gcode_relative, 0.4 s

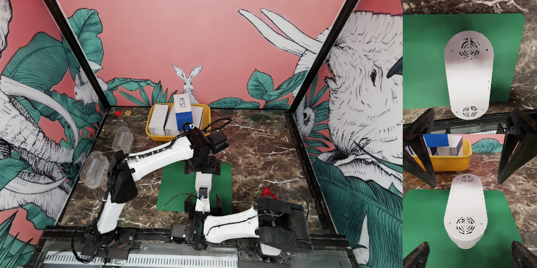R 160 -61 109, 91 0 -41, 1 -100 1, 94. L 249 -54 145, 5 -8 -100, 1 -100 8, 94. Camera -106 -73 878, 60 5 -80, 8 -100 0

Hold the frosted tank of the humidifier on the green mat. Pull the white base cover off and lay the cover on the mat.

T1 G91 G1 X9.3 Y17.6 Z-3.7 A3.2 B-3.9 C1.1 S94.8
T2 G91 G1 X-0.6 Y-2.3 Z-9.1 A0.2 B0.2 C0.0 S94.7
